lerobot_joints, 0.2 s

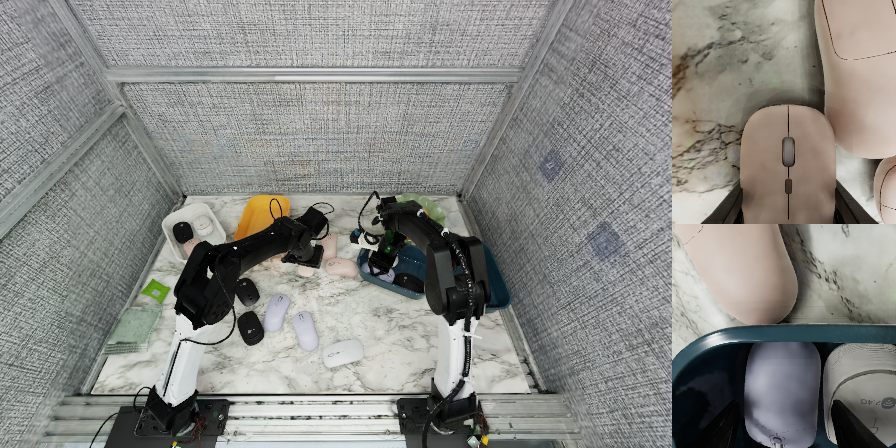R joints 11 122 95 -64 -12 -53, 388 -189 46, -5 20 -98, 89 -43 -13, 65. L joints -34 133 105 -48 -5 -21, 423 33 18, 25 -6 -97, -23 -97 0, 55. Camera -59 -53 797, 64 0 -77, 0 -100 0
{"right_j1.pos": 11.5, "right_j2.pos": 122.1, "right_j3.pos": 95.4, "right_j4.pos": -63.9, "right_j5.pos": -11.9, "right_j6.pos": -52.6, "right_grip.pos": 70, "left_j1.pos": -34.0, "left_j2.pos": 132.6, "left_j3.pos": 104.8, "left_j4.pos": -47.6, "left_j5.pos": -5.0, "left_j6.pos": -20.7, "left_grip.pos": 59}

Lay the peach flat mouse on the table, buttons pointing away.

{"right_j1.pos": 11.7, "right_j2.pos": 123.7, "right_j3.pos": 94.3, "right_j4.pos": -63.7, "right_j5.pos": -11.9, "right_j6.pos": -52.3, "right_grip.pos": 68, "left_j1.pos": -33.8, "left_j2.pos": 132.5, "left_j3.pos": 104.6, "left_j4.pos": -47.5, "left_j5.pos": -4.9, "left_j6.pos": -20.5, "left_grip.pos": 37}
